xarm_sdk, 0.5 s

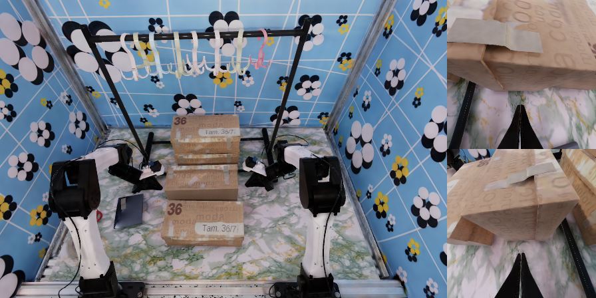R 372 -144 65, -11 79 -60, 99 2 -16, 0. L 360 212 62, -7 -73 -68, -99 -3 14, 0. Camera -118 -51 879, 64 1 -77, 0 -100 -1
right.set_servo_cartesian([372.2, -144.3, 64.6, -164.8, -51.5, 79.0])
right.set_gripper_position(0)
left.set_servo_cartesian([359.6, 212.1, 61.7, 168.5, -46.3, -79.9])
left.set_gripper_position(0)

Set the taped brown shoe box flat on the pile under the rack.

right.set_servo_cartesian([372.5, -141.6, 68.4, -165.0, -52.7, 79.2])
left.set_servo_cartesian([359.6, 209.8, 66.7, 166.6, -48.5, -78.0])
